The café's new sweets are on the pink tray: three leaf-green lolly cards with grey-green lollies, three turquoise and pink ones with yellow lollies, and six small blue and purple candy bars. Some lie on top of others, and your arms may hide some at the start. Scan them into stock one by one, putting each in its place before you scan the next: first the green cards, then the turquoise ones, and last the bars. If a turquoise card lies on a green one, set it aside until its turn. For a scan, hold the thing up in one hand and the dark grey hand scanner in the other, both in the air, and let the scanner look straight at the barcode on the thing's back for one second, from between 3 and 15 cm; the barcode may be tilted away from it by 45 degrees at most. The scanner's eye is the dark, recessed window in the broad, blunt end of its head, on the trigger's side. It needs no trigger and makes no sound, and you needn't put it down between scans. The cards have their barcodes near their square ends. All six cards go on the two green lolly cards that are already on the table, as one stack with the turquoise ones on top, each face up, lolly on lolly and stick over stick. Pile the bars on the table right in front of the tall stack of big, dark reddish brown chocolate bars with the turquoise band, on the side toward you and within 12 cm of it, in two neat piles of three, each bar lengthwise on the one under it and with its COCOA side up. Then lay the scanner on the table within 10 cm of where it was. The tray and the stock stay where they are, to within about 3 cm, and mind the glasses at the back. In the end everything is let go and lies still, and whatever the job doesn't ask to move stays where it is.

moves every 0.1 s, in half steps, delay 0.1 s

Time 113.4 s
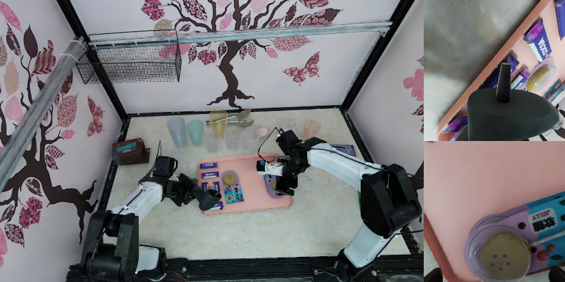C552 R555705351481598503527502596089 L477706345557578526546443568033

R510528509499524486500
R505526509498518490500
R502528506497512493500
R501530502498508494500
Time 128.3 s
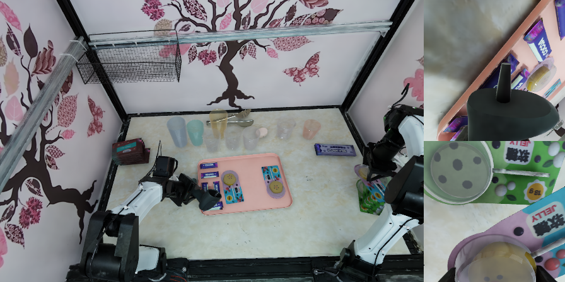C552 R631686350492599487471485405063 L477706345557578526546443568033

R545500495497526482500
R539500496498520484500
R532500494499514486500
R528500494497508486500
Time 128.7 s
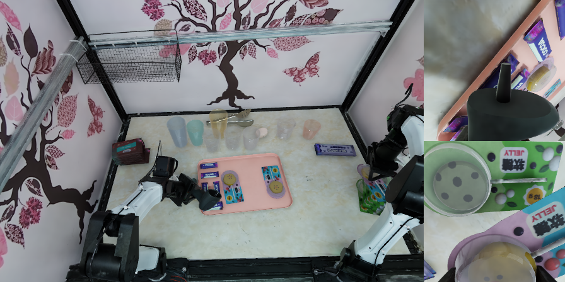C552 R633686351494599487463486408063 L477706345557578526546443568033

R525500492498506488500
R525498492498504488500
R525498492498504488500
R521498494498504490500
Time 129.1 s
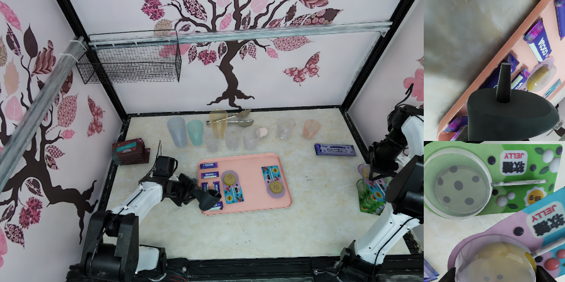C552 R635686351496599487461486409063 L477706345557578526546443568033

R515498494497502493500
R507498497
hold
hold
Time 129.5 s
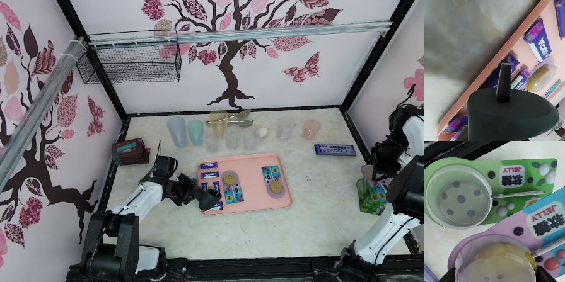C552 R637686350499599486460487409063 L477706345557578526546443568033

hold
hold
R513500501501516497500
R527502504502532493500
R541502506502544489500
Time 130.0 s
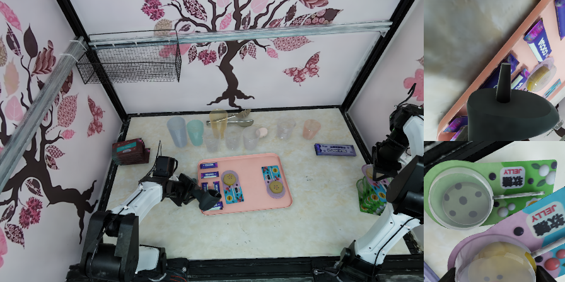C552 R638685350500599487455488412063 L477706345557578526546443568033

R545504506502550484500
R546506508502552484500
R546508508502552484500
R540516508503544486500
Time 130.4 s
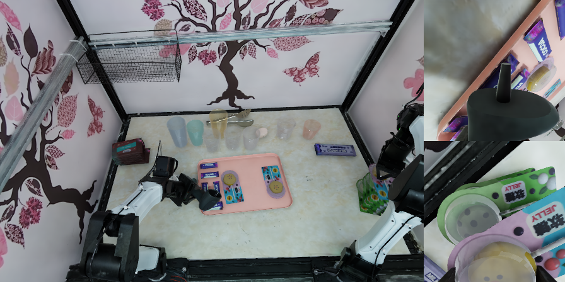C552 R645685351504599487434493425063 L477706345557578526546443568033

R530524505502534489500
R519526504501524491500
R511526500498516494500
R506530498497510499500
